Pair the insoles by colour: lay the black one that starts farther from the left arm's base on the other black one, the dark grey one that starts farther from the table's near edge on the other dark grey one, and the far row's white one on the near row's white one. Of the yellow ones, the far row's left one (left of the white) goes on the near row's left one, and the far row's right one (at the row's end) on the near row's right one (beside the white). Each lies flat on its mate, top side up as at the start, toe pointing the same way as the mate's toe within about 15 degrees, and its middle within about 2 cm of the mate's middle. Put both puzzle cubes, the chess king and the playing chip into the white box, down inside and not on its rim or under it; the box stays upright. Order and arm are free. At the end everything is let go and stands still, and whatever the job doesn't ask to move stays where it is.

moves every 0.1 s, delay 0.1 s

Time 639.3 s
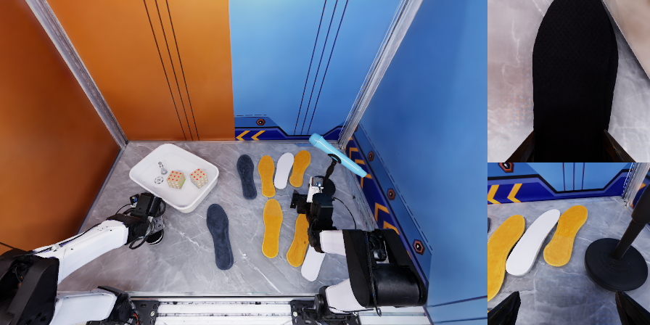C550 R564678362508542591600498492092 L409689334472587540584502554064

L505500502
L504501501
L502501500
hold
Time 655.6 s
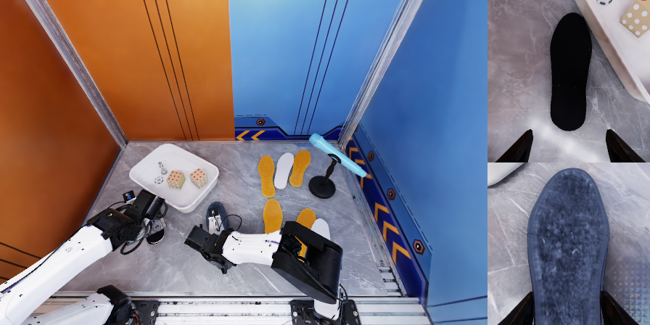C550 R478692323489582556597496524073 L417668324474587542585500553076

hold
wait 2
R499491500
R499482500
R503469503
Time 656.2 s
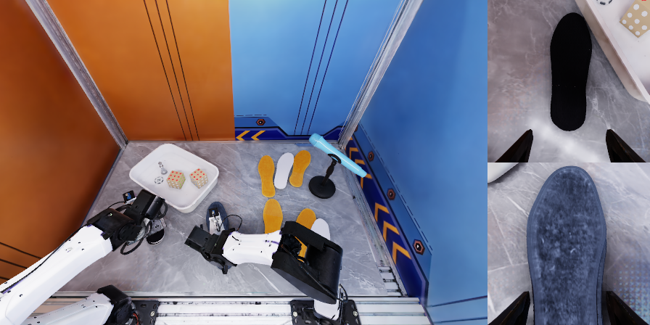C550 R480693323491583556597495524073 L417668324474587542585500553076

R504456508
R513454517502501504500
R522461524502502504500
R531474527502502502500
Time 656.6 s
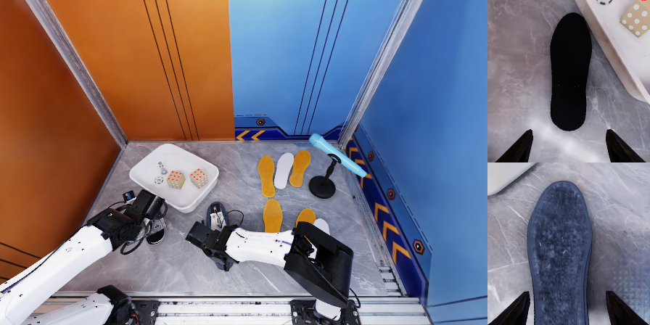C550 R483683326491582557598496521073 L417668324474587542585500553076

R535487525501502500500
R535493522500501500500
R531492523501502502500
R529490526503502504500
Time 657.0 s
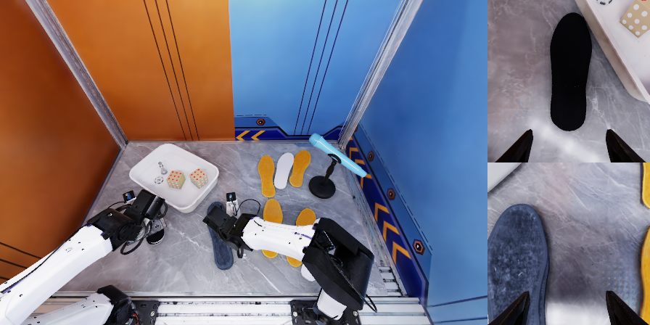C550 R497683334499582557599492514073 L417668324474587542585500553076

R527489527504503505500
R527490528504503505500
R527490529505504505500
R527489529505504505500
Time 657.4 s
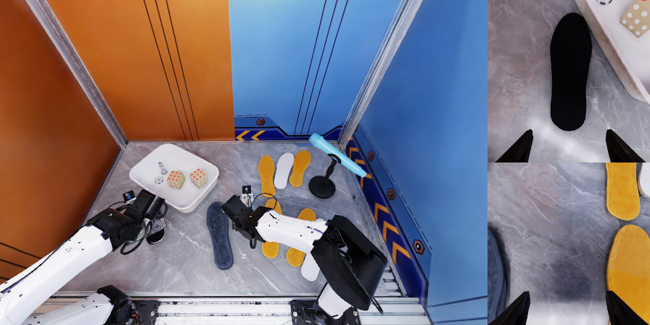C550 R510684342504581558599491506073 L417668324474587542585500553076

R526489529505504505500
R526488530506504505500
R527489530506504505500
R528489530506504504500
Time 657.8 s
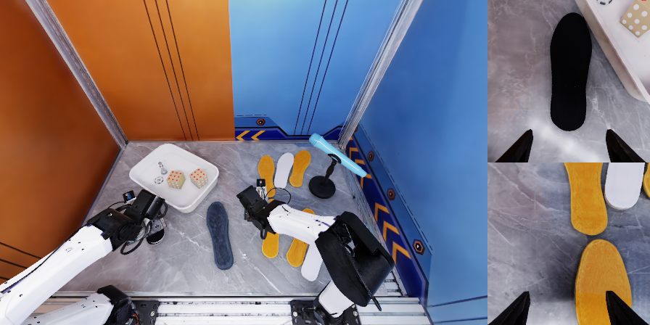C550 R521685350509580559600491496073 L417668324474587542585500553076

R528489531506504504500
R528490531507504504500
R528493531506504503500
R528496530505504503500
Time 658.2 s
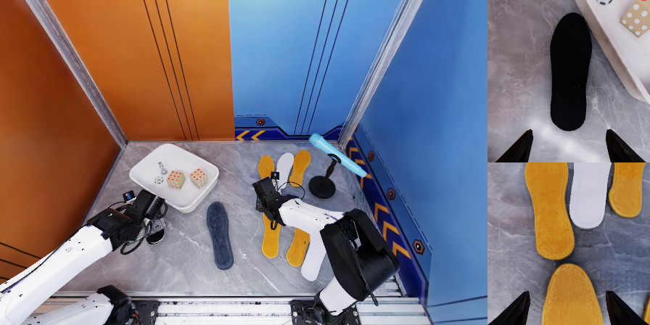C550 R533683358515578561599493486073 L417668324474587542585500553076

R529498531505504502500
R528497532505504502500
R528494535506504503500
R527491538507503503500
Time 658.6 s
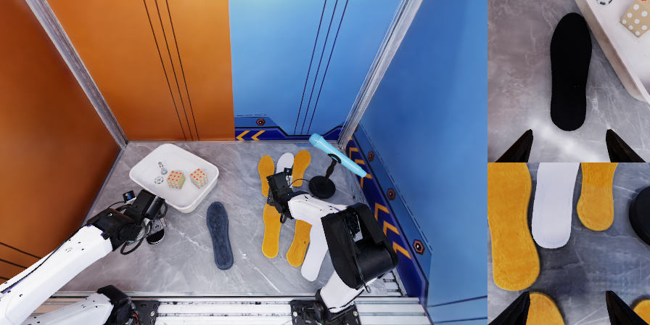C550 R545687364521578559597492476073 L417668324474587542585500553076

R527488541508503503500
R526488540508502503500
R524488537508501502500
R520488533507500502500
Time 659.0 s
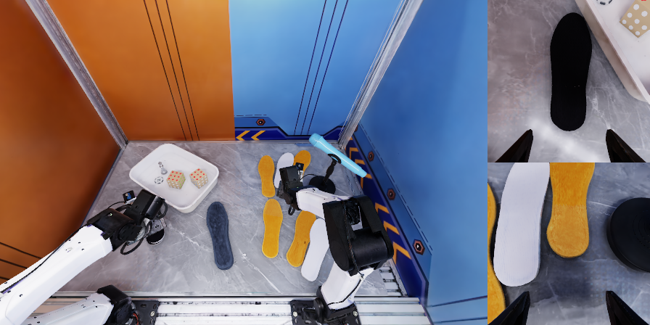C550 R557687372526576559595493469073 L417668324474587542585500553076

R515488530507499502500
R508488526506498502500
R506488523506498502500
R506489522506498502500
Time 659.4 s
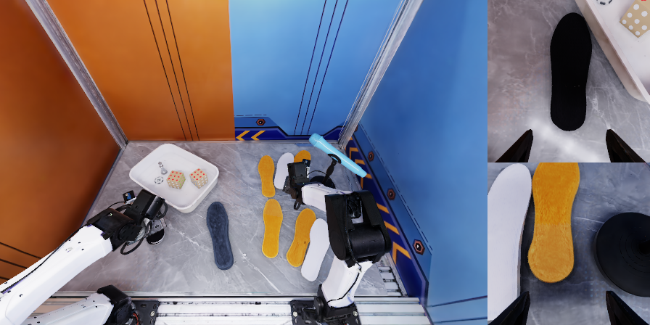C550 R562688377527576559594493466073 L417668324474587542585500553076

R506489521506498502500
R506489521506498502500
R505488520506498502500
R505488521506498502500
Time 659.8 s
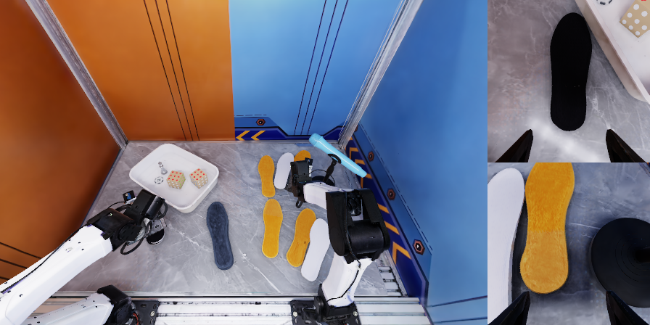C550 R564688379528575559593493465073 L417668324474587542585500553076

R505488521506498502500
R504488519505498502500
R501488517505497502500
R499488515505497502500
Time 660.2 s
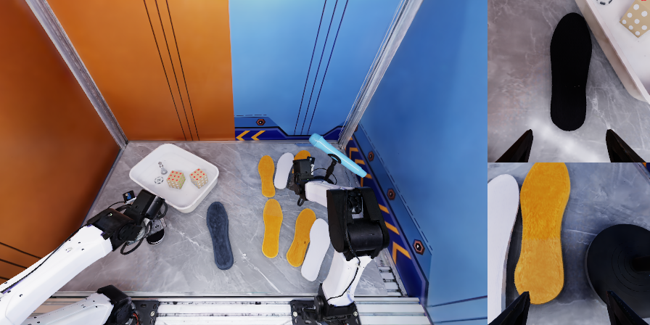C550 R566688380528575560593494464073 L417668324474587542585500553076

R498489514505497502500
R498490513505497502500
R499490513505497502500
R499490512504498501500
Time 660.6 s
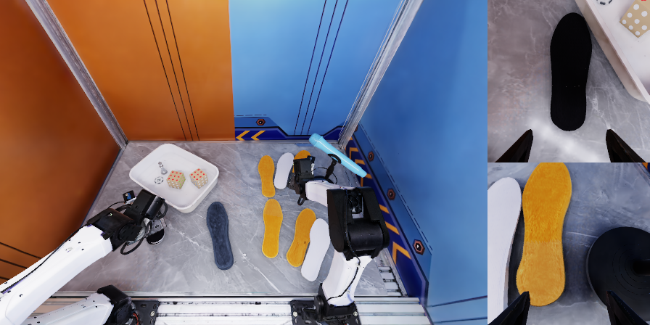C550 R566687382527575561594495465073 L417668324474587542585500553076

R499493509503498501500
R498496505
hold
hold
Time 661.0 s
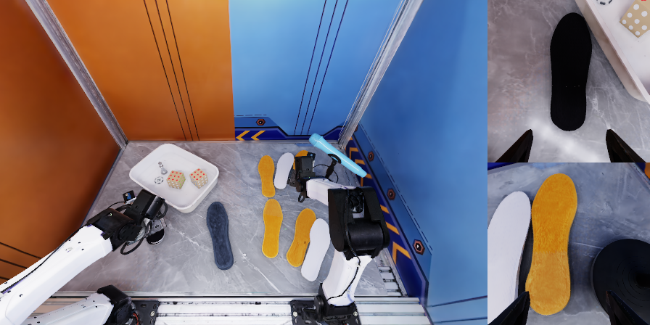C550 R566685384525573564594497467073 L417668324474587542585500553076

hold
hold
R501501499
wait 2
R502502513
R503503526
R505505539500501500500
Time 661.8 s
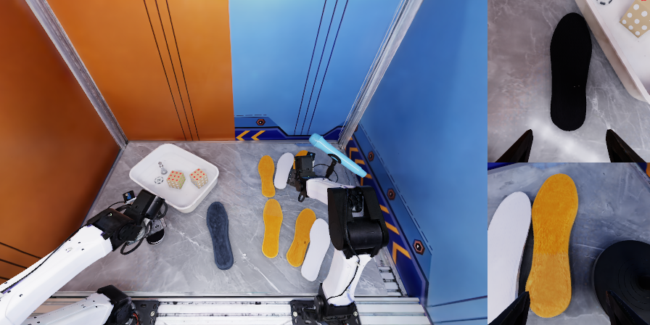C550 R566686390525572564594497466073 L417668324474587542585500553076

R504506538
R503507532
R501507517
R500512509
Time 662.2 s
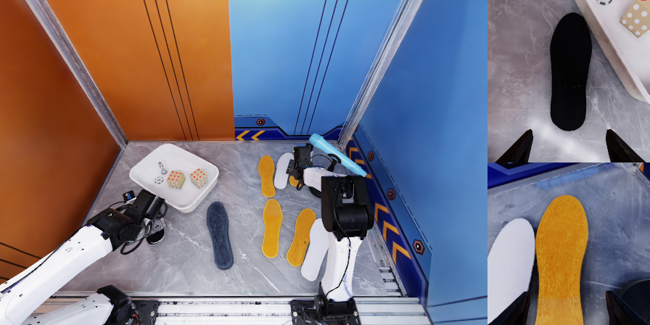C550 R567687401526571565594498465073 L417668324474587542585500553076

R500516505
R501518507
R501513505
R500509504
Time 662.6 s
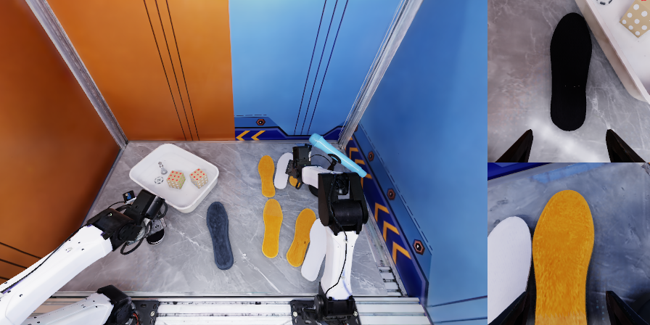C550 R568693402526574563594496465073 L417668324474587542585500553076

R499505503
R499505504
R499508503
R499510501
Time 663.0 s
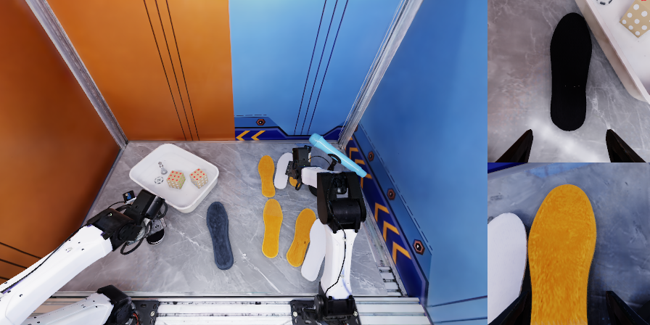C550 R568695403526573563594497465073 L417668324474587542585500553076

R499510501
R499510499
R499510498
R499510496
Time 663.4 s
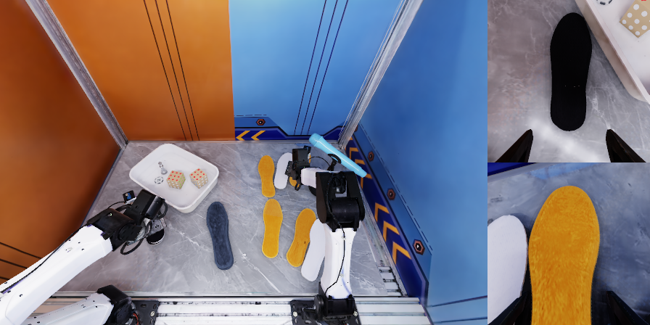C550 R568695404526572565594498465073 L417668324474587542585500553076

R499510495
R499510495
R499510495
R499509494
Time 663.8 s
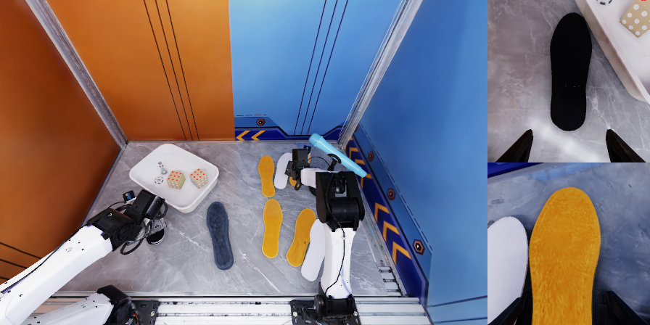C550 R568695405526571565594498465073 L417668324474587542585500553076

R499509494497500500500
R499509494497500500500
R499509494497500500500
R500509494497500500500
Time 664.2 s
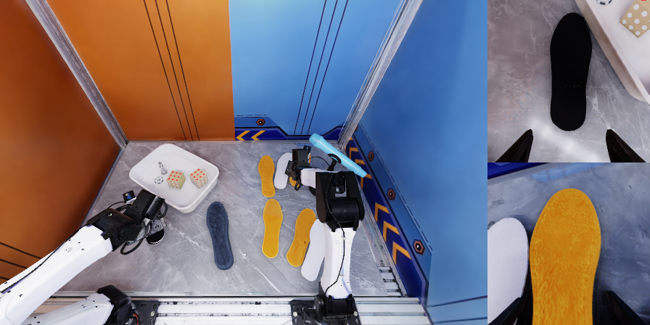C550 R568695405526571566594498466073 L417668324474587542585500553076

R499509494497500500500
R499509494496500500500
R499509493496501500500
R500509493496501500460
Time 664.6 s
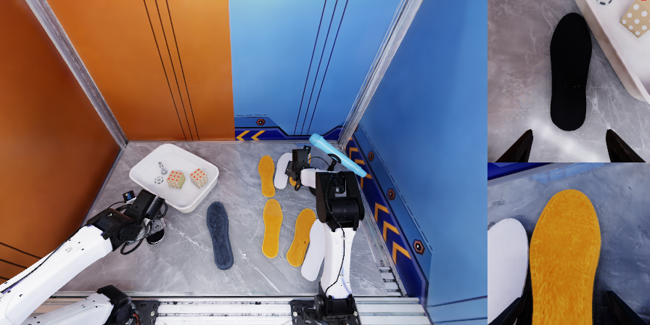C550 R568695405526570566594498466073 L417668324474587542585500553076

R500508494496501500460
R501508493496501500460
R501508494496501500460
R501508494496501500460
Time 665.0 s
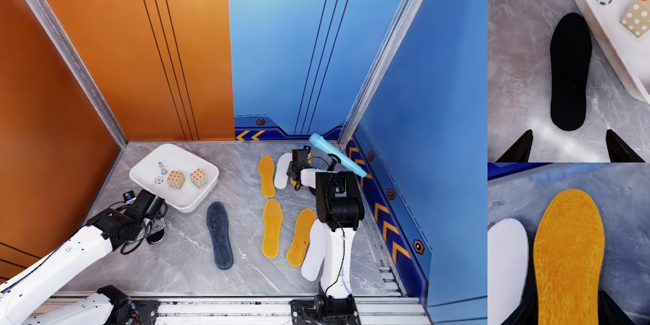C550 R568695405526570566594498465058 L417668324474587542585500553076

R501508494496501500490
R501508494496501500490
R502499497498500500490
R503490500500500500490
R502483500
R501477500
R501477500
R501477501
R500478501
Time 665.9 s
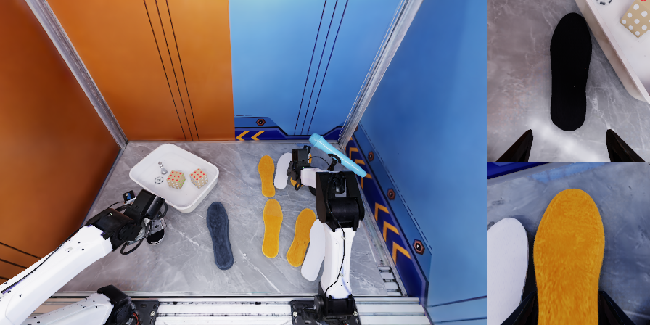C550 R568695405526571565594497466058 L417668324474587542585500553076

R501478501
R501478501
R500478501
R501479503
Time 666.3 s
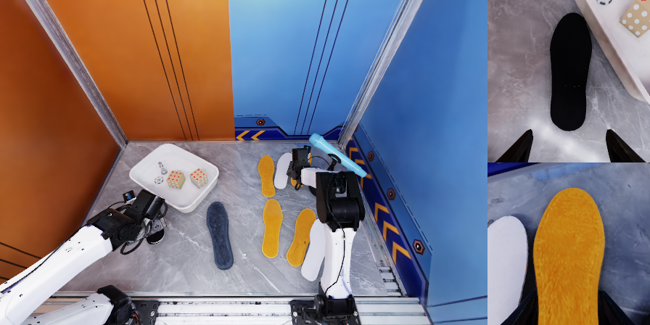C550 R568694403526573563594497466058 L417668324474587542585500553076

R501481506504500500490
R501482509505500500490
R501483511506500500490
R501483511506500500490
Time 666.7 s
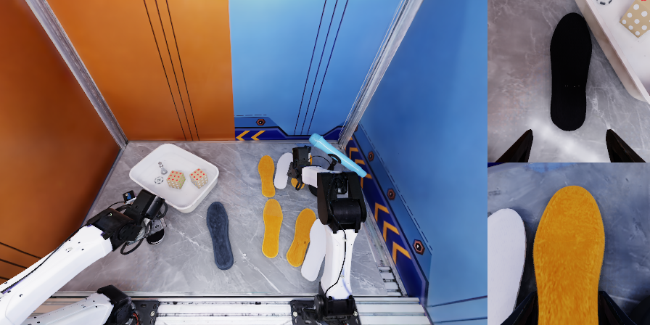C550 R568694402526575561594496466058 L417668324474587542585500553076

R500484511507500500490
R500485510507500499490
R500487509506500499490
R500490508505500499490
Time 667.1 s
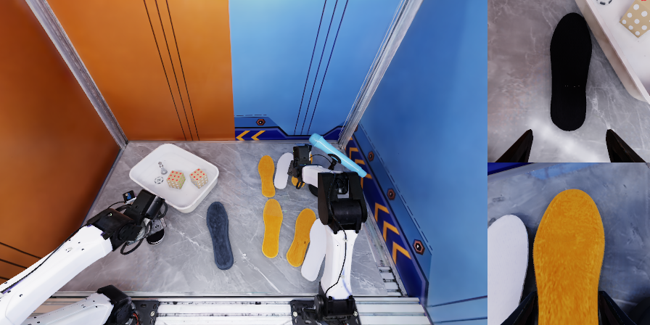C550 R568691403525573563594497466058 L417668324474587542585500553076

R500494505503501500490
R500497503
hold
hold
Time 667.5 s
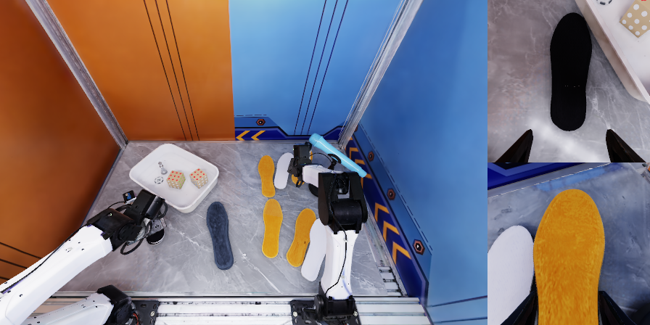C550 R568690405525571565594498466058 L417668324474587542585500553076

hold
hold
hold
hold
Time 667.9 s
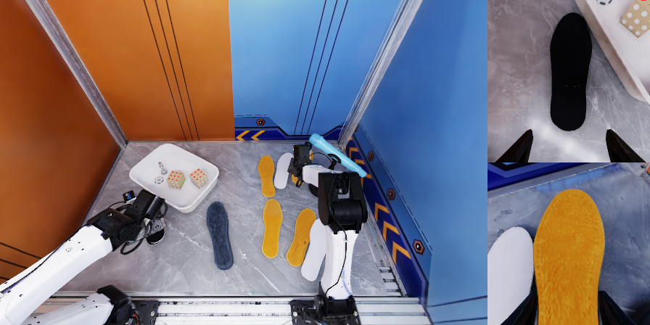C550 R568690405526571565594497466058 L417668324474587542585500553076

R500502499
R500502499
R500502499
R498500489
R496499478
R494497464
R492495456
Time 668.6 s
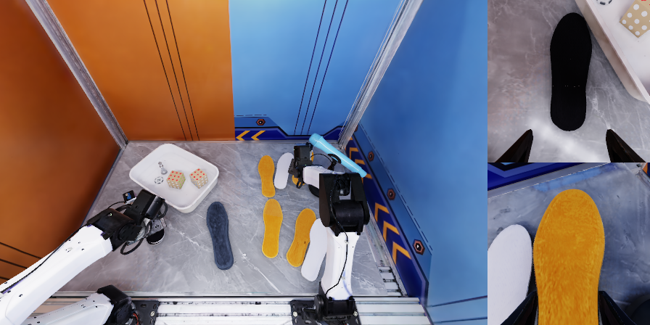C550 R569689400527571565593498464058 L417668324474587542585500553076

R491496463500501499490
R490497463
R491499461
R491501454499502500490
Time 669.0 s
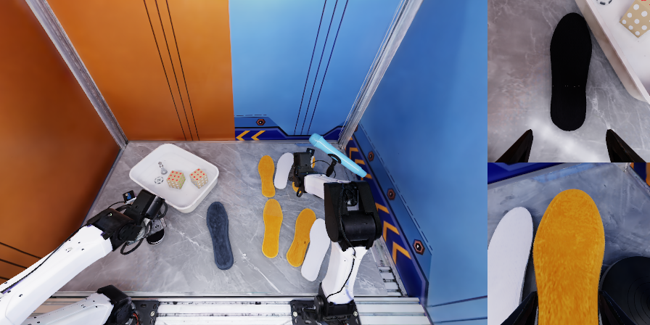C550 R566685388527570566593497464058 L417668324474587542585500553076

R491499453
R491498454
R492500454499502500490
R493502453498503499490
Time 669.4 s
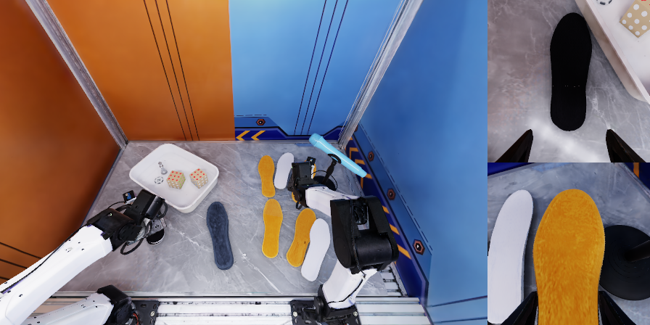C550 R563681374528570566593498463058 L417668324474587542585500553076

R493503452497503499490
R494505450496503499490
R495507447495503499490
R496509446494503498490
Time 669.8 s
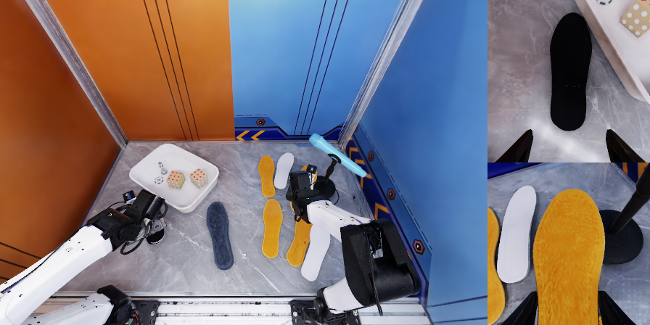C550 R559677361528567568592500462058 L417668324474587542585500553076

R496510445493503498490
R497512445493504498490
R499513444492504497490
R500515443492504497490
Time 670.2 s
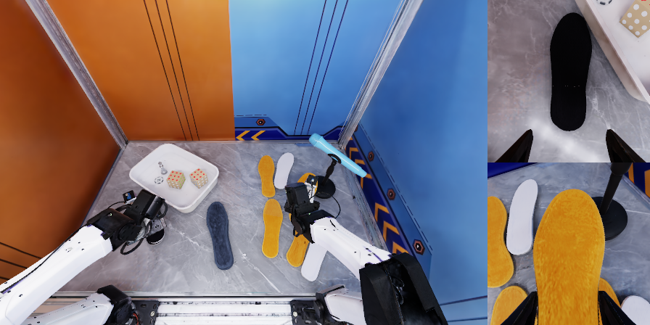C550 R555674348528567569592502461058 L417668324474587542585500553076

R501520443492504496490
R502524442492505496490
R504527445491505495490
R508533453491505495490
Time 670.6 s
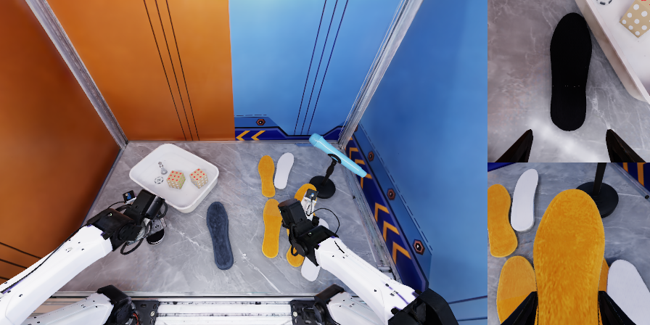C550 R551674333527567569592503461058 L417668324474587542585500553076

R511537463492505494490
R512537470493505494490
R511533479494504494490
R510529486495503495490
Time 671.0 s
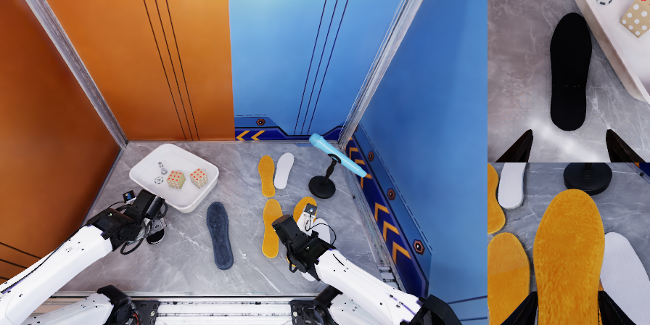C550 R552682325529569566591501458058 L417668324474587542585500553076

R510527490496503495490
R508522491497502495490
R507519493497501496490
R507518493497500496490
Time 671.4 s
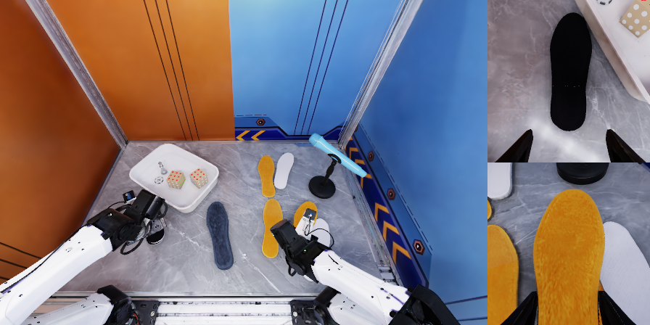C550 R552686325530569565590501457058 L417668324474587542585500553076

R508520492496500495490
R509522491495500495490
R509522491495500495490
R508518491496500495490
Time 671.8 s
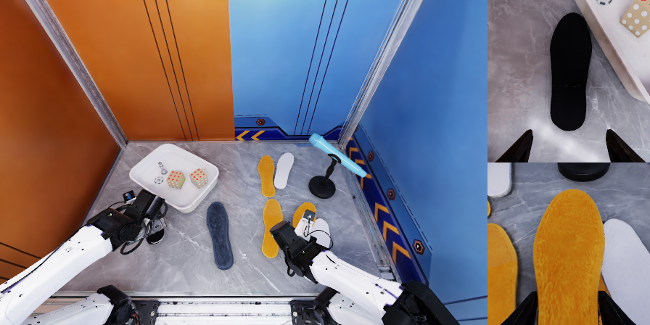C550 R552688325530569566590501457058 L417668324474587542585500553076

R508515491496500495490
R508513491495500495490
R509513491495500494490
R509513490495500494490
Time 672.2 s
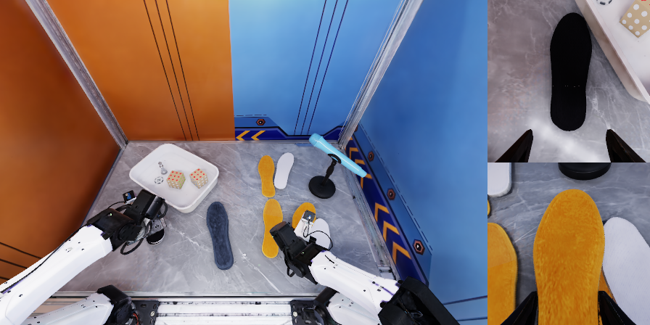C550 R552689325530569566590502457058 L417668324474587542585500553076

R509513490495500494490
R509511491495500495490
R506507494497500496490
R503503497498500497490
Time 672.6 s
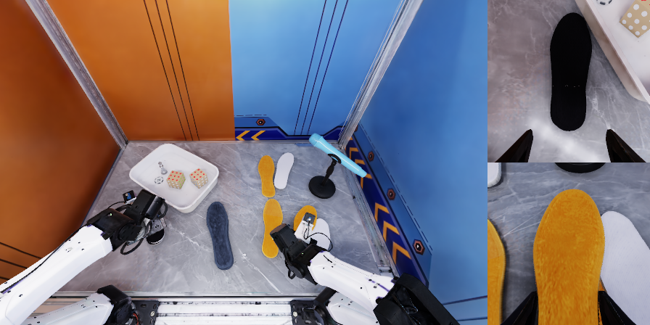C550 R553691324532570564590498457058 L417668324474587542585500553076

R503502498
R502501498
hold
hold
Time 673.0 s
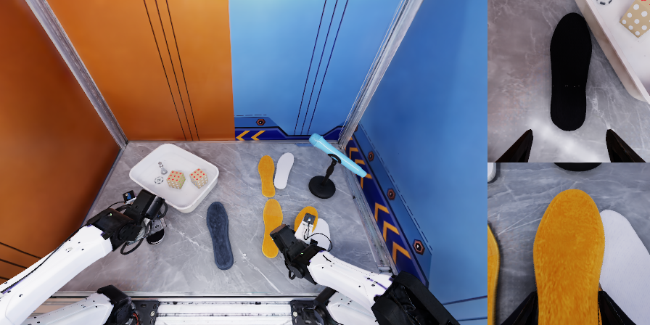C550 R554692323534570563590496457058 L417668324474587542585500553076

hold
hold
hold
R499500500500500501514
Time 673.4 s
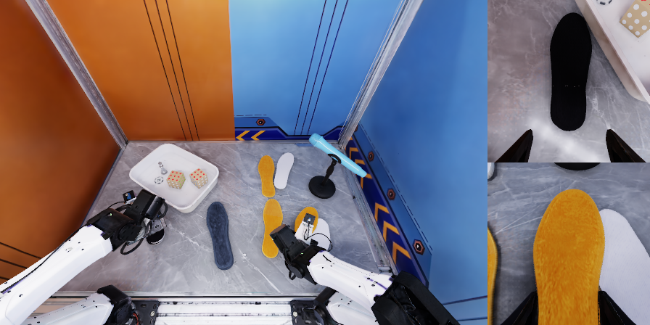C550 R554692323534570563590495457058 L417668324474587542585500553076

R499500500500500501513
R499500500500500501512
hold
hold
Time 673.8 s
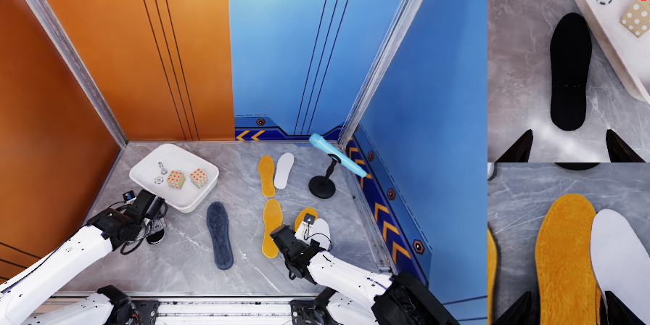C550 R554692323534570563590495457069 L417668324474587542585500553076

hold
R499491500
R499482500
R498469508
R496460516
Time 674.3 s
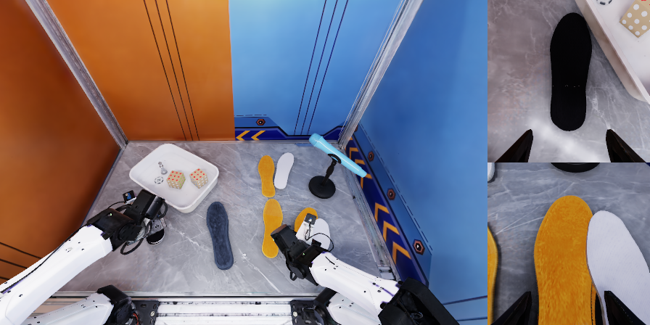C550 R554688323533570563590496457069 L417668324474587542585500553076

R496466528498499500500
R497478534496498500500
R496488539494496500500
R493494530495495501500
